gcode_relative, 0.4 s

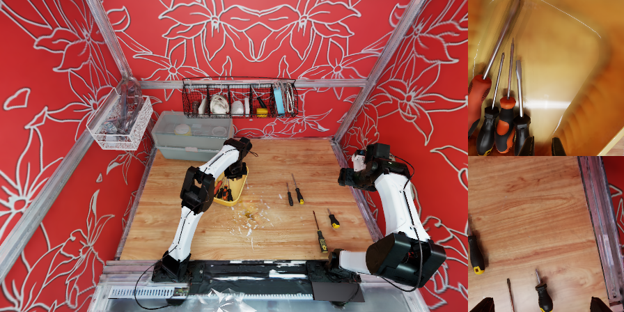R 292 -394 215, 41 -11 -91, -24 -97 1, 70. L 398 81 83, 5 3 -100, 10 -99 -3, 13. Camera -124 78 890, 64 1 -77, 0 -100 -1

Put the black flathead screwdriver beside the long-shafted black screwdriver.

T1 G91 G1 X0.0 Y0.0 Z0.0 A0.0 B0.0 C0.0 S70.4
T2 G91 G1 X3.1 Y10.4 Z-7.0 A1.0 B0.2 C0.2 S12.2
